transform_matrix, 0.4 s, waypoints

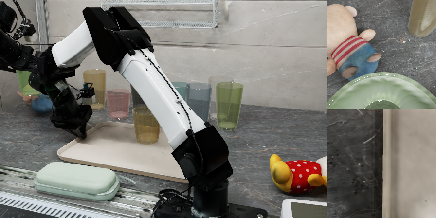R 259 121 20, 45 -7 -89, -3 -100 6, 6. L 329 332 178, 74 0 -67, 0 -100 0, 83. Camera -551 -403 403, 90 31 -31, 32 -95 0
right matrix: 0.894 -0.026 0.447 0.259 0.004 -0.998 -0.065 0.121 0.448 0.060 -0.892 0.020; gripper: 0.006
left matrix: 0.669 0.003 0.743 0.329 0.002 -1.000 0.002 0.332 0.743 0.000 -0.669 0.178; gripper: 0.083

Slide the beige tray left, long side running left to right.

right matrix: 0.883 -0.027 0.469 0.260 -0.024 -1.000 -0.012 0.140 0.469 0.000 -0.883 0.022; gripper: 0.000
left gripper: 0.043
